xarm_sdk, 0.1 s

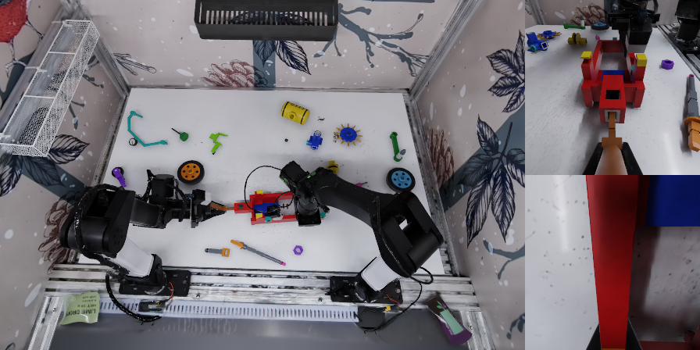R 203 -132 27, 0 0 -100, 99 10 0, 12. L 213 127 51, 11 -96 -26, -99 -12 0, 15. Camera -100 -22 908, 45 3 -89, 4 -100 -1
right.set_servo_cartesian([202.9, -131.6, 27.2, -179.8, 0.3, 96.0])
right.set_gripper_position(108)
left.set_servo_cartesian([213.5, 127.1, 50.6, -179.7, -75.1, -83.5])
left.set_gripper_position(140)

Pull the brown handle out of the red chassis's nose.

right.set_servo_cartesian([204.7, -134.4, 19.5, -179.7, 1.2, 96.0])
right.set_gripper_position(0)
left.set_servo_cartesian([211.9, 137.2, 49.3, -181.8, -75.1, -82.0])
left.set_gripper_position(0)
